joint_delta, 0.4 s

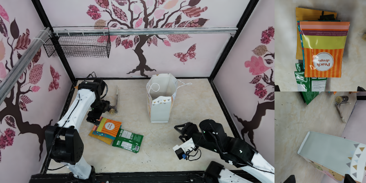R joints 45 36 44 -46 0 -90, 167 -143 222, 57 55 -62, 44 43 79, 61. L joints -10 95 88 -83 0 -81, 288 257 175, 0 1 -100, 95 -32 0, 93. Camera -129 63 884, 64 -1 -76, -2 -100 0

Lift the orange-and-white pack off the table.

R501500500500501503501 L478516417598500478501
